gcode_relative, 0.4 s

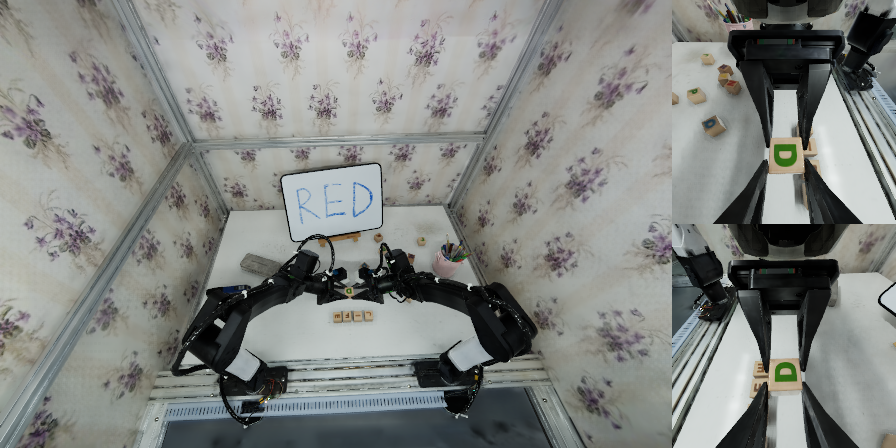R 234 -22 120, 0 90 -44, 100 -1 -2, 29. L 234 13 120, -1 -86 -51, -100 0 2, 31. Camera -141 53 910, 66 -2 -76, -4 -100 0

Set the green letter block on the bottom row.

T1 G91 G1 X-1.5 Y1.0 Z1.0 A0.5 B0.5 C0.4 S0.0
T2 G91 G1 X0.7 Y2.2 Z2.9 A-0.1 B-0.1 C-0.1 S52.2
